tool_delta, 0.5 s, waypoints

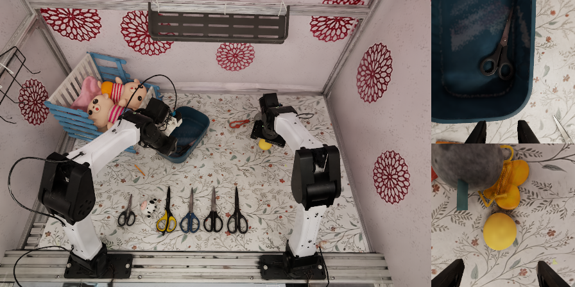R 222 832 551, 11 95 30, 94 0 -34, 79. L -147 802 486, 26 94 24, 85 -10 -53, 30. Camera 918, 2 85 53, 100 -2 0

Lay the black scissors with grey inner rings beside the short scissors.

R500500500500500500501 L552502537493488520501
